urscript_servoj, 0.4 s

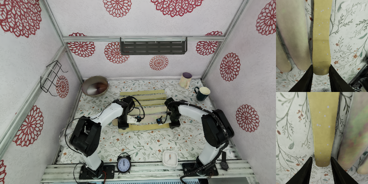R joints 23 104 64 -53 -1 -71, 282 -182 23, 0 -1 -100, 100 8 0, 47. L joints -29 100 70 -62 0 54, 258 155 67, -2 1 -100, -99 -10 2, 35. Camera -119 70 892, 63 -2 -77, -3 -100 0
servoj([0.3989, 1.8118, 1.1245, -0.9218, -0.0103, -1.2479]) # right
rq_move(127) # right
servoj([-0.5104, 1.7366, 1.2145, -1.0788, -0.0015, 0.9342]) # left
rq_move(160) # left

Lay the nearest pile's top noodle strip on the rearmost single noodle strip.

servoj([0.3970, 1.8136, 1.1245, -0.9217, -0.0103, -1.2497]) # right
rq_move(181) # right
servoj([-0.5104, 1.7366, 1.2145, -1.0788, -0.0007, 0.9342]) # left
rq_move(189) # left
